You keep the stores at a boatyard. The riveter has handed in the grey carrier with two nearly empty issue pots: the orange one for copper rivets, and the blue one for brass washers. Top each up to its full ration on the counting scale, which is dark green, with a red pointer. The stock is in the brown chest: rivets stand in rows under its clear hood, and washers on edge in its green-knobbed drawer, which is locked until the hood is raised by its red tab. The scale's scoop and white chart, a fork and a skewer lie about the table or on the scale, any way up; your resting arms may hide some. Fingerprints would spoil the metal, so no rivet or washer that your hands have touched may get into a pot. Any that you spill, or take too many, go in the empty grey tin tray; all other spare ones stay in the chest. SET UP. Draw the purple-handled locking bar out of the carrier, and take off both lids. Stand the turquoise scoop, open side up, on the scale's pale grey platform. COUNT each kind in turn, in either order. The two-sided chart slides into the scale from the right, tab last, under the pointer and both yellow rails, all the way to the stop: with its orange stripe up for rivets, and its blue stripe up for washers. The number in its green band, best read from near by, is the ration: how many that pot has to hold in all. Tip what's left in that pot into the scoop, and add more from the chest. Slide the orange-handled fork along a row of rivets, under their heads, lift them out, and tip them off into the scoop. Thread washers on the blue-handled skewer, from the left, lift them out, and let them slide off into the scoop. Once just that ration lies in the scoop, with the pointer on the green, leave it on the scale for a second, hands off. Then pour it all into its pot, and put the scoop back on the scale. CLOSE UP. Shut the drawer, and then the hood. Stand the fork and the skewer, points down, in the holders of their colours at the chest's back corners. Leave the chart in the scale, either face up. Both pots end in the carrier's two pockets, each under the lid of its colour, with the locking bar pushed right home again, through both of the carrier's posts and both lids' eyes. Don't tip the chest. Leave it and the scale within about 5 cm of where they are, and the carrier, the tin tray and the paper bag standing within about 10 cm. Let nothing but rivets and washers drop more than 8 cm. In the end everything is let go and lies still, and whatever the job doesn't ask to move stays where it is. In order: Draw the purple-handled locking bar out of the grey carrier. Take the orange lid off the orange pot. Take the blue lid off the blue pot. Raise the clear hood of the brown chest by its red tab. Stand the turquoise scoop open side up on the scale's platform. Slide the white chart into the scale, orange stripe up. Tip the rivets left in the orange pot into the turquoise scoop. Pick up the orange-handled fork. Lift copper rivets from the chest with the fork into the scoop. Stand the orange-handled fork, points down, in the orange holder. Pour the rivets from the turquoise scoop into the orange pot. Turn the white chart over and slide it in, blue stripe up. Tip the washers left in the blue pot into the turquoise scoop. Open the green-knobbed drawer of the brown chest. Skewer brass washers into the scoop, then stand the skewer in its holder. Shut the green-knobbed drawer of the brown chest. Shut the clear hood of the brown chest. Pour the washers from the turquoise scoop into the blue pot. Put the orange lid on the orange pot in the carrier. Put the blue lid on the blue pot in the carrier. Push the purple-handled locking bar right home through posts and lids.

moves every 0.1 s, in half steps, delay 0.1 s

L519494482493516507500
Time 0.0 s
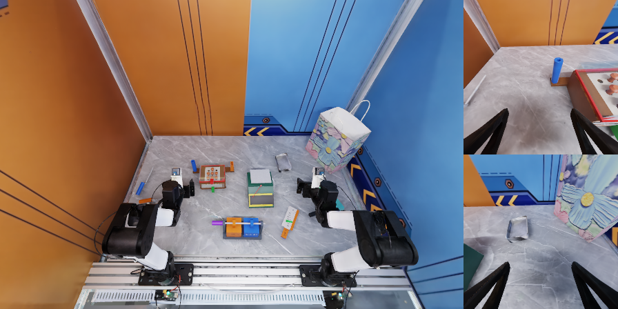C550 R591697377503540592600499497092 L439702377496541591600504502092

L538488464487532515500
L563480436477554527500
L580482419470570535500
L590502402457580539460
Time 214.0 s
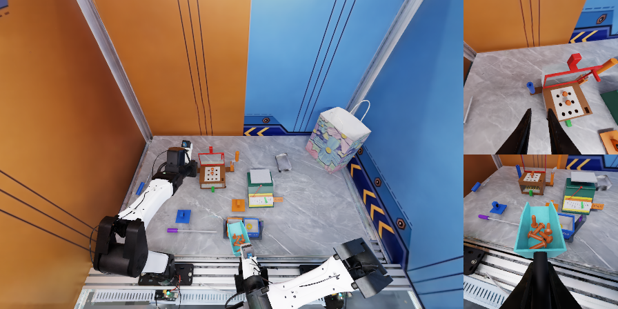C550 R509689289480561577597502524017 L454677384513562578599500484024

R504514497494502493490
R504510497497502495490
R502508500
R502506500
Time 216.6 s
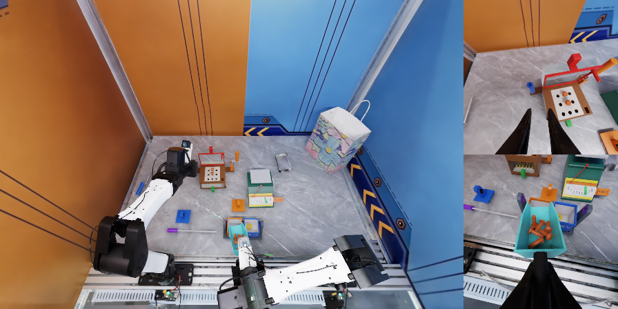C550 R510692291489576564598498519017 L454677384513562578599500484024

R498480492479494498490
R498484490486494501490
R498482492486494501490
R497476496482494500490
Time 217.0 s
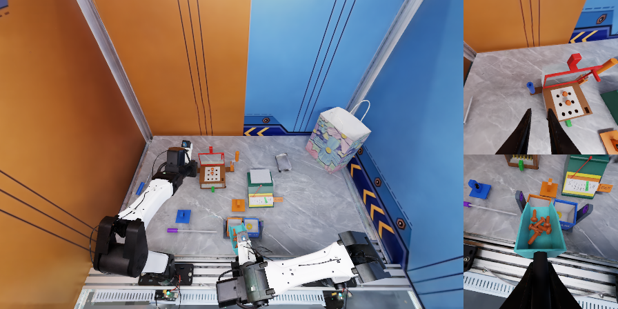C550 R510691292491581558598497519017 L454677384513562578599500484024

R494470501478496500490
R495466503474494501490
R496468501474494501490
R498468498474492501490
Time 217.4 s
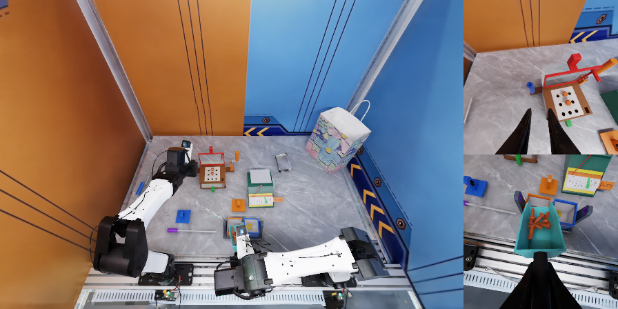C550 R509689294494586551598496518017 L454677384513562578599500484024

R495470497474492501490
R495470495474492501490
R495470495472492502490
R495470495472492502490
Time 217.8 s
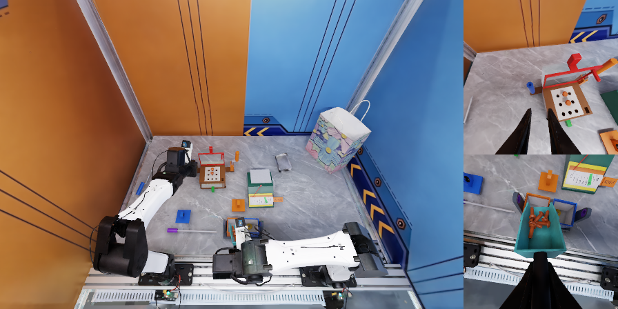C550 R509686296496591542598496518017 L454677384513562578599500484024

R495472497472492502490
R493474497473492499490
R491478496473492499490
R491484496473492497490
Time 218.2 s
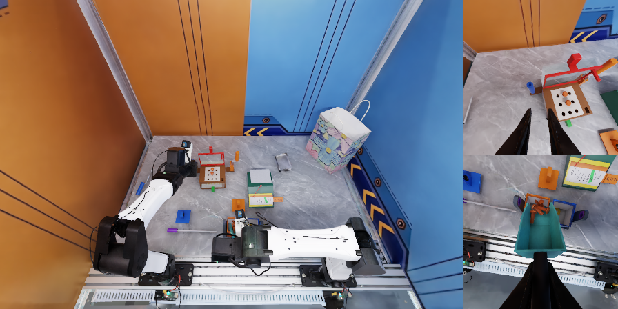C550 R509681298496595532598498518017 L454677384513562578599500484024

R493492495471492496490
R495496495470492494490
R493496493469492496490
R492494491469490496490
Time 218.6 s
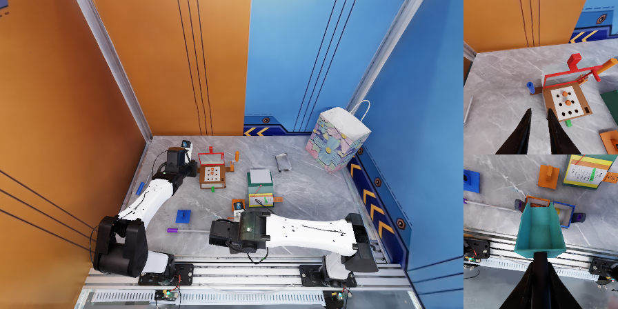C550 R508678301498597523598497518017 L454677384513562578599500484024

R492492491469490496490
R492492491469490496490
R493496485473492499490
R494502481480492500490
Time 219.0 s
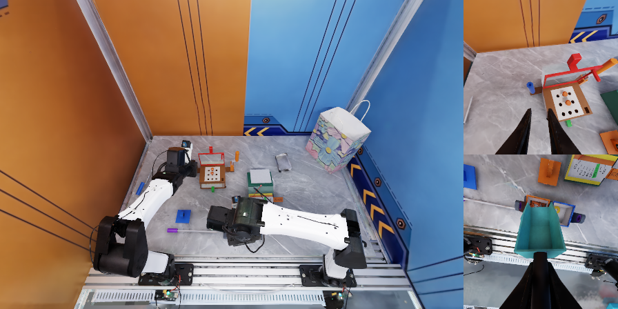C550 R508675304501599512598497518017 L454677384513562578599500484024

R495504476484492501490
R492504479488492502490
R488504482489494504490
R486506482491494504490
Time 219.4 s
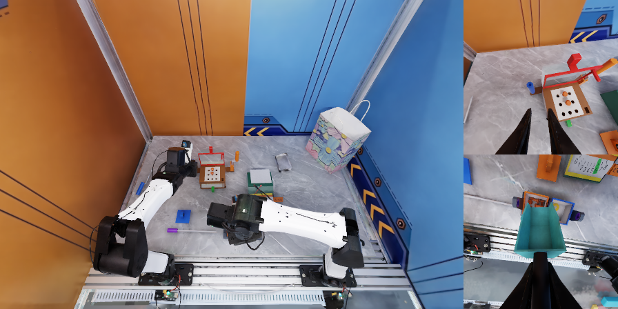C550 R508675303502600509598496519017 L454677384513562578599500484024

R487504486493496504490
R490502490495496505490
R491500496
R494500499
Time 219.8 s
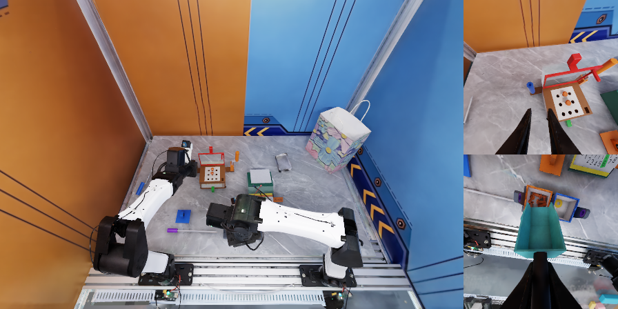C550 R508676302502600505598497521017 L454677384513562578599500484024

hold
hold
hold
hold
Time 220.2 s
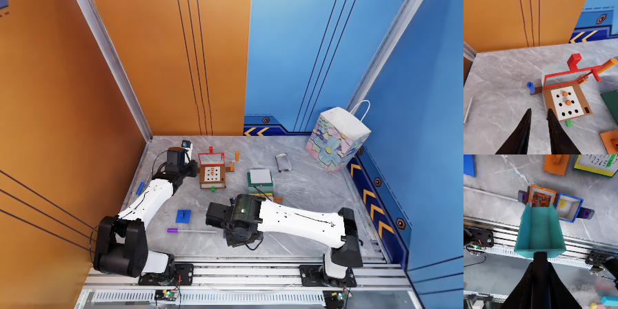C550 R506676301500600505598499522017 L454677384513562578599500484024

R504500499
R506500499
R504498501
R504498501
R502496502
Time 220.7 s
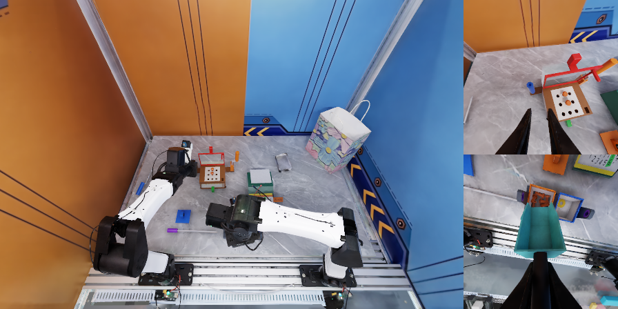C550 R507677301500600505598499522017 L454677384513562578599500484024

R502496500
R502496500
R502494500
R502496502
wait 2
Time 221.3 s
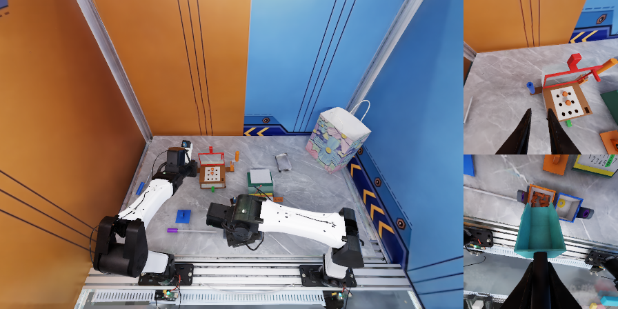C550 R507676301500600505598499522017 L454677384513562578599500484024

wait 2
R503504483519500502490
R505508466536500507490
R507506452558500515490
R501498453572502524490
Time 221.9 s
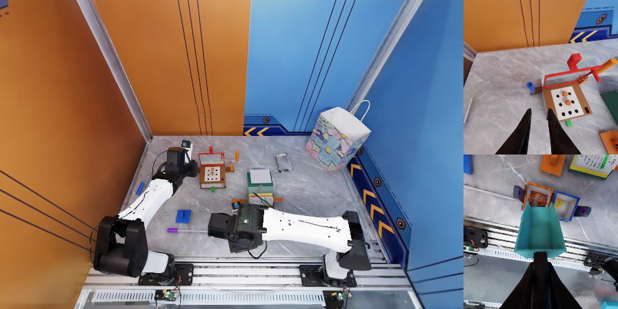C550 R510678295500598518597496526017 L454677384513562578599500484024

R499494494579510527490
R500492529581518529490
R506494593568528523490
R515494638555532518490
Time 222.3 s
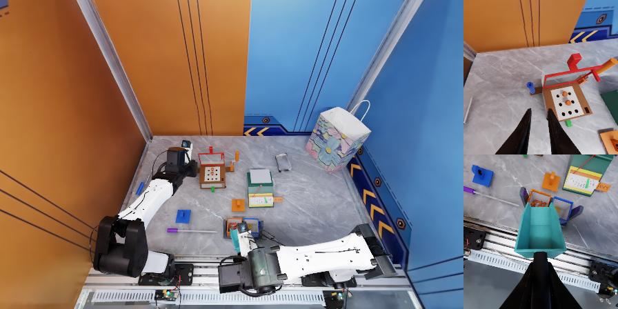C550 R512680291492588546596495526017 L454677384513562578599500484024

R521492665546534515490
R525492673541530512490
R521496665540524506490
R519500664537520503490
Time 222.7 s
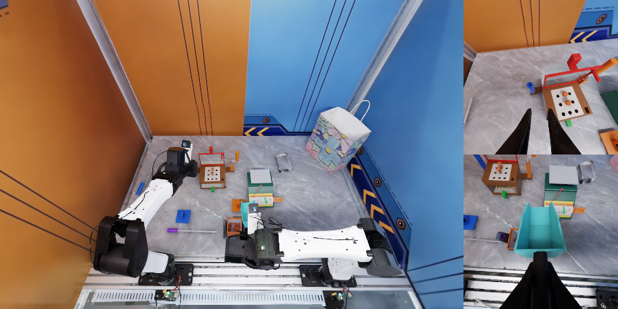C550 R519681315500577564600496505017 L454677384513562578599500484024

R519500664539520502490
R519500664539518502490
R519500664539518500490
R515500666539520500490
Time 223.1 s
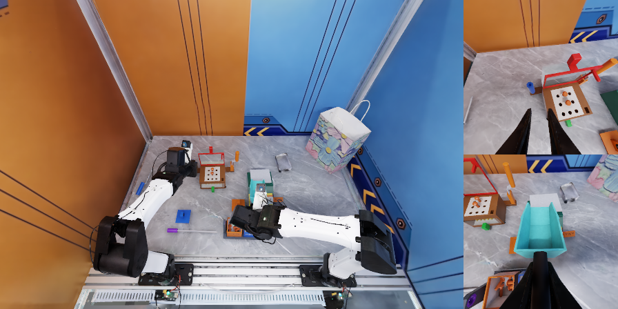C550 R527683339510567574599497490017 L454677384513562578599500484024

R512506663536520499490
R513512656534518497490
R504528609526510497490
R493540567520504498490
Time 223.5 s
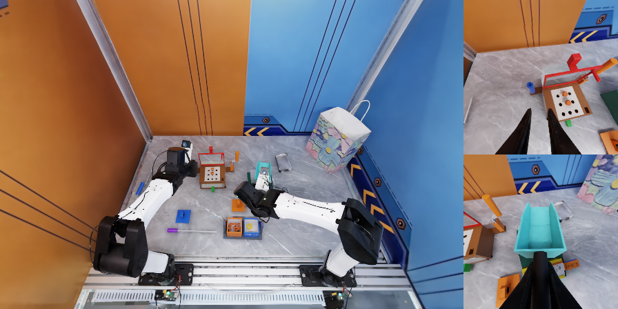C550 R532686363520557580597498477017 L454677384513562578599500484024

R486544531514500499490
R483544518513500502490
R485526515511502502490
R486514513511502502490
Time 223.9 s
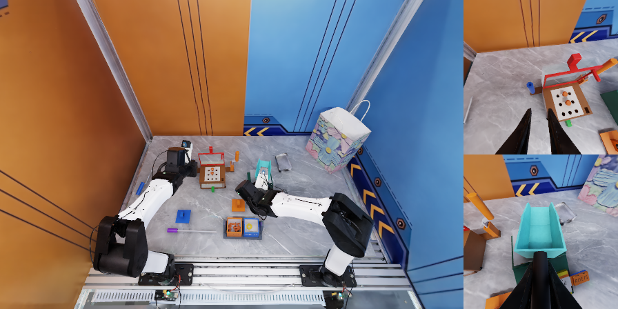C550 R533693367521553582597498476017 L454677384513562578599500484024

R488504513508502500490
R490506510506500501490
R491508508
R491508508
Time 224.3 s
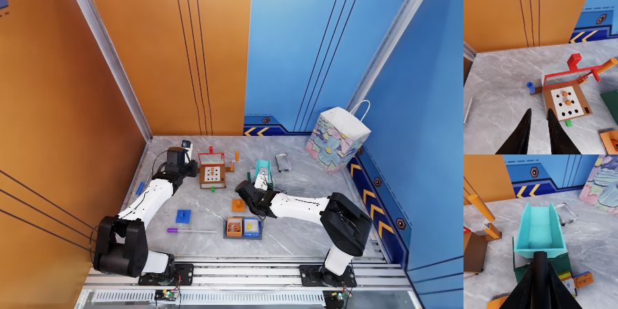C550 R532692368520552583597500476017 L454677384513562578599500484024

R495508505
R496506503
R498502502502500500522
R500502500500500500522
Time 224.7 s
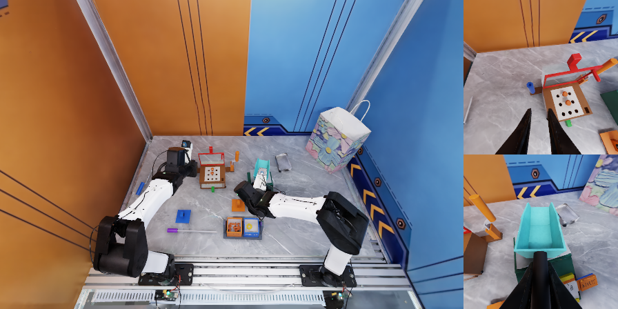C550 R531693369521550584597500476019 L454677384513562578599500484024

R502502500500500498518
R502504498
R502504498
R502506498
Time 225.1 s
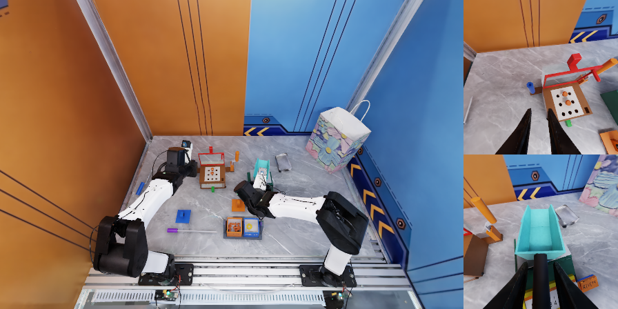C550 R531693369521549585597500476038 L454677384513562578599500484024

R502506498
R502506498
R502506498
R502506498
R500504498
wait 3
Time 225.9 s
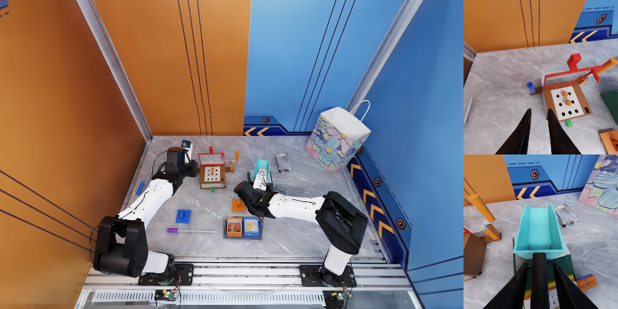C550 R532693369522550584597499476038 L454677384513562578599500484024

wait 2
R491492487
R487486474
R485478466
R489468465
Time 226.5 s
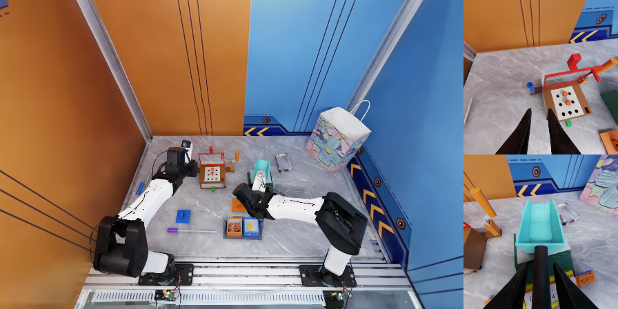C550 R530695366521551583597496478038 L454677384513562578599500484024

R494454473505500505500
R499442476507500505500
R501432475507498505500
R501434475507496503500
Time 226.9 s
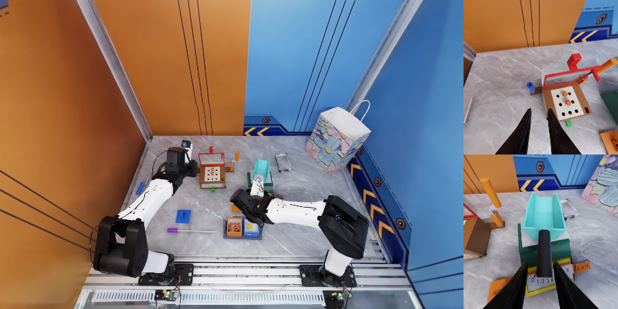C550 R528693360519553583598494482038 L454677384513562578599500484024

R516422476499476486500
R531410482494458469500
R554424483487440454506
R564450485482428442506
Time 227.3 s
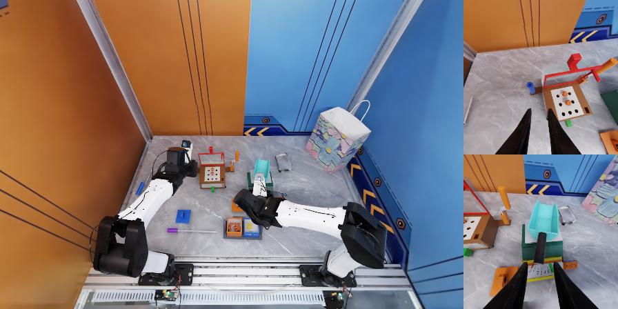C550 R531682356510554584599484498040 L454677384513562578599500484024

R579500486475422436500
R577530487470416435500
R566538485472408440500
R554534483473402446500
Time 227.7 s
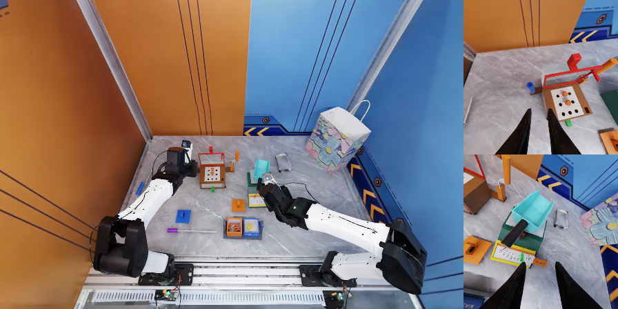C550 R546685354504564577586459530043 L454677384513562578599500484024

R531524482481394455500
R517520482485390458500
R509538482492386459500
R505552487498386458500
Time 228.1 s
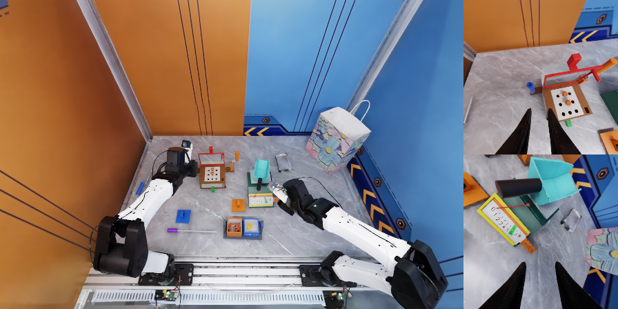C550 R556691352490575565552448568043 L454677384513562578599500484024

R500558490503398465500
R492550500509412474500
R483524507512438487500
R480500512514460497500
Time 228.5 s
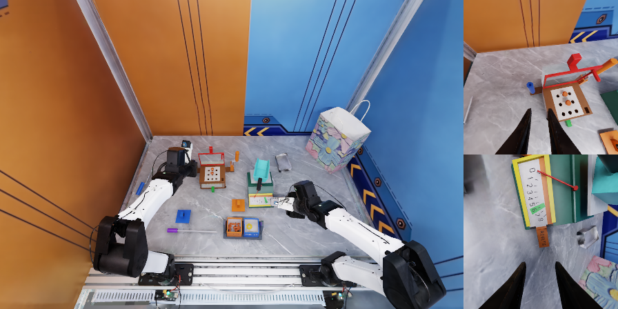C550 R561703349480583553508448585043 L454677384513562578599500484024

R478482515513476504500
R484480513511486506500
R488484511507492507500
R490484510507496507500
